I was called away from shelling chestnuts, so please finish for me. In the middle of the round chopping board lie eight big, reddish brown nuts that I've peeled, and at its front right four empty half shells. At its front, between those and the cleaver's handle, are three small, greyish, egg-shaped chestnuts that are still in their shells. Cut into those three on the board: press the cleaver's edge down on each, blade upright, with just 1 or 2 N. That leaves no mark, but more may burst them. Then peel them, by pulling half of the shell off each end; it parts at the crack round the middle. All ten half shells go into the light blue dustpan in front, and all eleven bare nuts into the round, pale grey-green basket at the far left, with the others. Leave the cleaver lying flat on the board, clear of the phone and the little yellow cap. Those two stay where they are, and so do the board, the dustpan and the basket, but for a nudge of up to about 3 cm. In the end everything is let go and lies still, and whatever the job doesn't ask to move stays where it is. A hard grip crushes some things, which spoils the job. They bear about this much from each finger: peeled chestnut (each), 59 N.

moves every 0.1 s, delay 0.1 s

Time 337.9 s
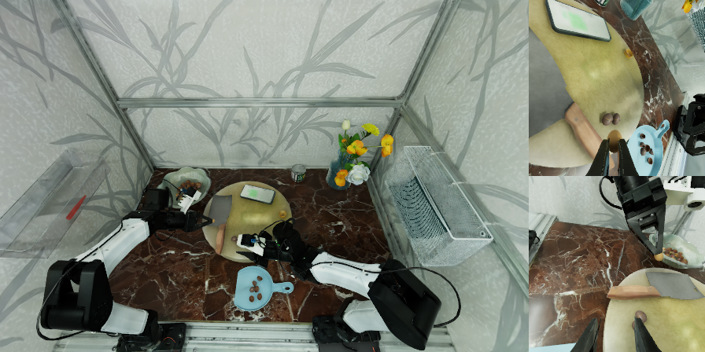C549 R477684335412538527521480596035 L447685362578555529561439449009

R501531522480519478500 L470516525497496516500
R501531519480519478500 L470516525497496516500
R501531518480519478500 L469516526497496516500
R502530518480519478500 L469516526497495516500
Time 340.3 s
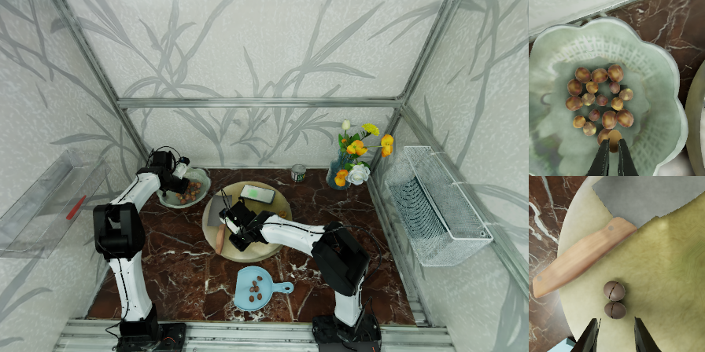C549 R473704351463588529562500578035 L410700412511586549594507466009

R499498501 L501524491491501500500
R499498501 L501525494489500500500
R499498501 L501524495488500500500
R499498501 L501513496491500500500
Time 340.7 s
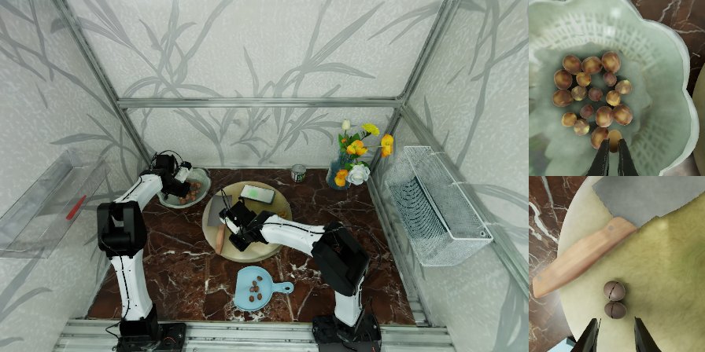C549 R473704351463588529562500578035 L410709410511591541594504465009

R499498501 L500505496493500500500
R499498501 L500501497494500500500
L499503498494500500500
L500507497494500500500
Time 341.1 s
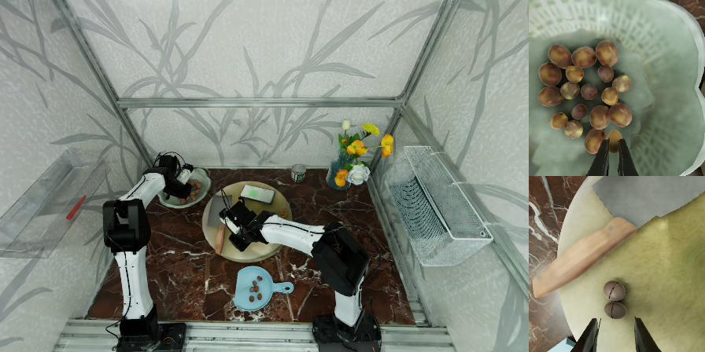C549 R473704351463588529562500578035 L410711411511592536594502465009

L500509495493500500500
L500508495493500500500
L500504497494500500500
L500501497496500500500
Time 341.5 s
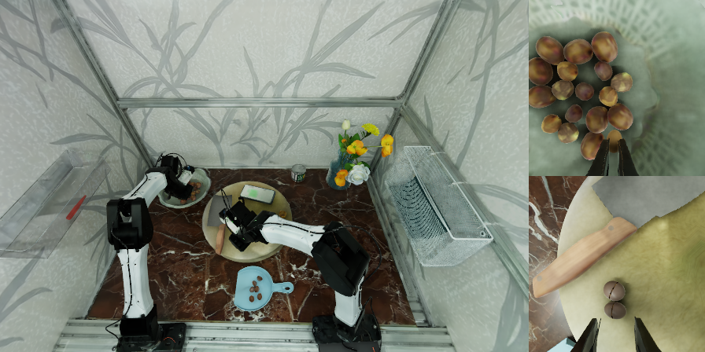C549 R473704351463588529562500578035 L410714410511594532594501465009

L500499496497500500500
L500498496498500500519
L500497496498500500519
L500497497498500500512
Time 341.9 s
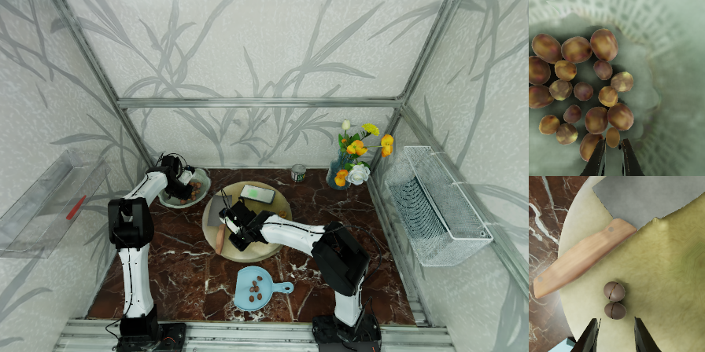C549 R473704352463588529562500578035 L410715410511594531594500465021

L500497496
L500497498
L500497499
L500498500
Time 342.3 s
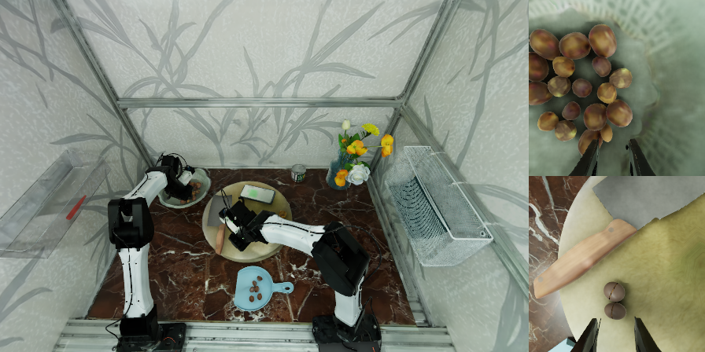C549 R473704352463588529562500578035 L410714409511595529594500465027

hold
hold
hold
hold
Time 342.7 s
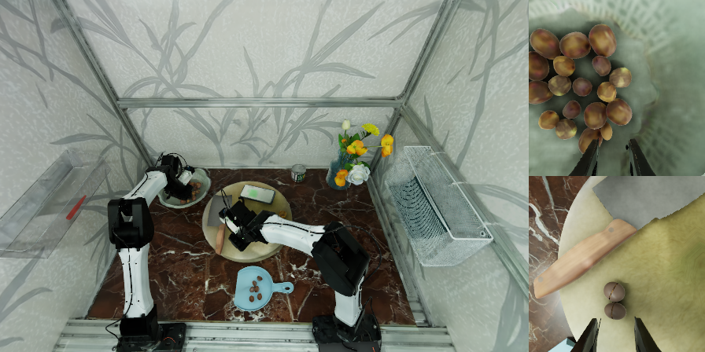C549 R473704352462588529562500578035 L410714409511595529594499465027

R500506500
R500512500
R500512500
R500517500
R501520498
R502522498
R502518498
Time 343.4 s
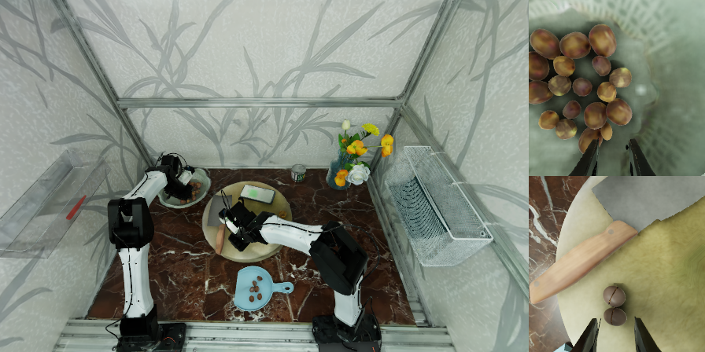C549 R472706352462588530562500578035 L410714409511595529594499465027

R501517498
R501516499
R501518498
R502519498
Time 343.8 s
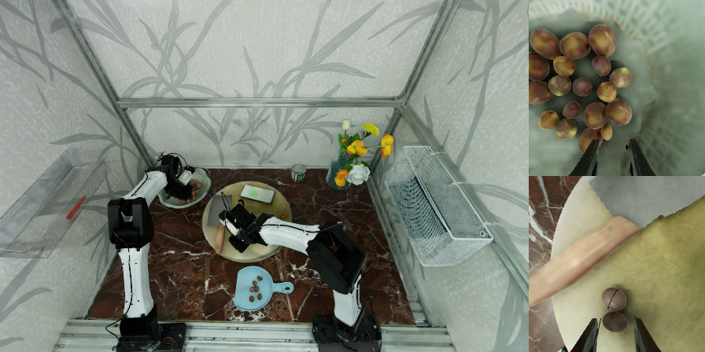C549 R472708352462588530562500579035 L410714409511595529594500465027

R502516497
R502513497
R502510497
R503510497
